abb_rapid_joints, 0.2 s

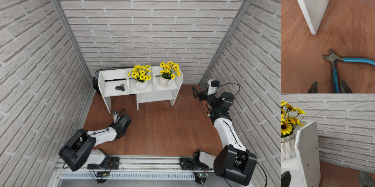R joints -18 67 47 19 -37 0, 393 -330 338, 95 31 -1, 31 -95 -1, 94. L joints -34 77 24 -5 -42 -44, 280 245 53, 70 33 -63, 39 -92 -5, 32. Camera -129 58 885, 64 0 -76, 1 -100 0
T_ROB_R: MoveAbsJ [-18.4,67.2,47.1,19.5,-36.9,0.1], vmax, fine, tool0;
T_ROB_R: g_MoveTo 94.2;
T_ROB_L: MoveAbsJ [-34.3,77.5,24.0,-5.0,-42.5,-43.8], vmax, fine, tool0;
T_ROB_L: g_MoveTo 32.4;

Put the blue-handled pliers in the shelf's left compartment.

T_ROB_R: g_MoveTo 94.4;
T_ROB_L: MoveAbsJ [-31.5,83.4,22.5,7.5,-39.4,-39.6], vmax, fine, tool0;
T_ROB_L: g_MoveTo 31.6;
